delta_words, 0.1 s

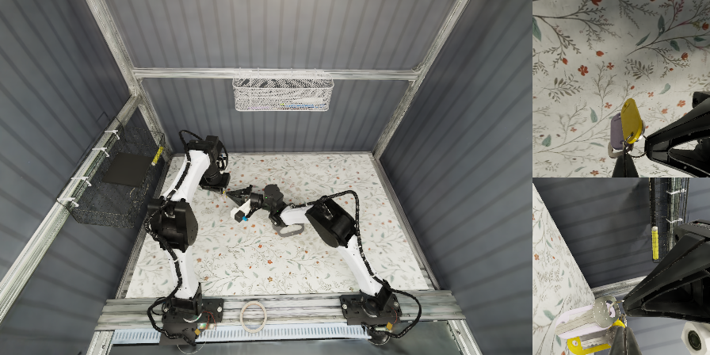R -144 727 500, -97 -8 21, 12 -97 19, 1. L -175 710 500, 10 99 4, 98 -9 -16, 2. Camera 876, 1 78 63, 100 -1 0

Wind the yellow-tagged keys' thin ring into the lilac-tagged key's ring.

R left 2 down 9 near 2 tipnear 7 ccw 2 tipright 5 close 1 L up 1 away 2 tipaway 1 close 2
